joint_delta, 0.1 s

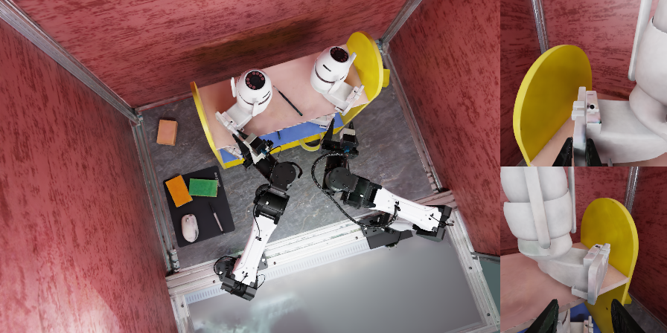R joints 52 90 91 -5 79 3, 355 -111 451, 89 -46 0, -46 -89 3, 45. L joints -37 88 92 -5 -65 1, 405 182 469, 89 46 -1, 46 -89 -3, 9. Camera 186 209 1328, 14 -4 -99, -29 -96 0

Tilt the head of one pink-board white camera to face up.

R462547539506538506499 L500493466528500500491
